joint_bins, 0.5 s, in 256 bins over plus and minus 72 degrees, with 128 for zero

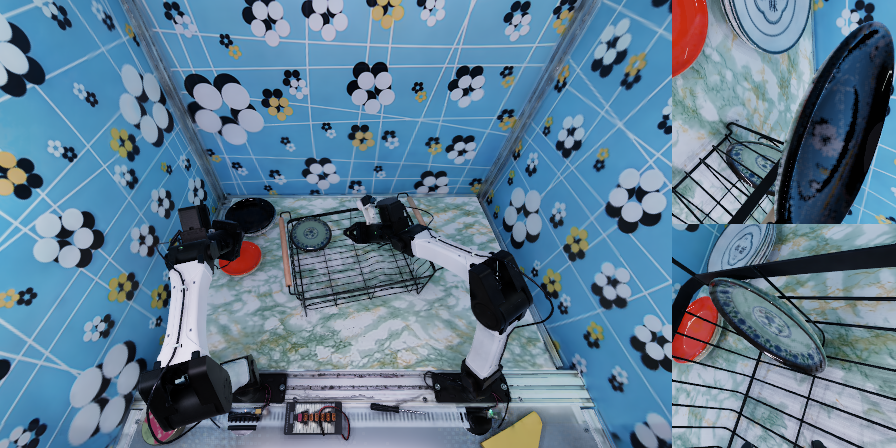R joints 30 106 77 -7 -25 26, 416 19 169, 43 73 -53, 45 -68 -58, 24. L joints 15 69 68 -42 20 -72, 344 337 259, 74 -15 -65, 64 -13 76, 4. Camera -134 56 882, 64 1 -77, 0 -100 -1

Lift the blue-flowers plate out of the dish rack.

127 147 131 146 121 102 65 134 130 86 175 119 120 0
